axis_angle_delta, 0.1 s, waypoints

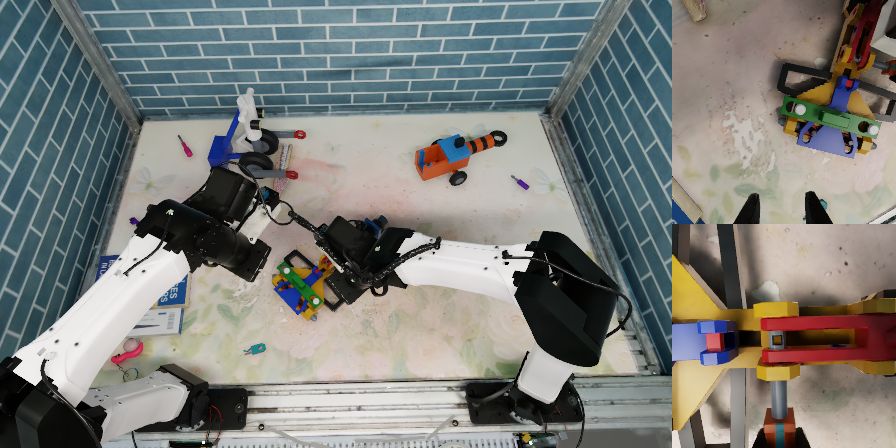R 233 12 49, 27 23 -94, 66 -75 0, 14. L 232 179 163, 29 -18 -94, -53 -85 1, 27. Camera -100 31 833, 51 0 -86, -2 -100 -1

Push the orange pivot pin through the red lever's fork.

right position: 0.9 0.7 0.1; rotation: -0.62 0.78 -0.08 0.7; gripper: 0.2
left position: 0.0 0.0 0.0; rotation: -0.20 -0.49 -0.85 0.7; gripper: 2.8
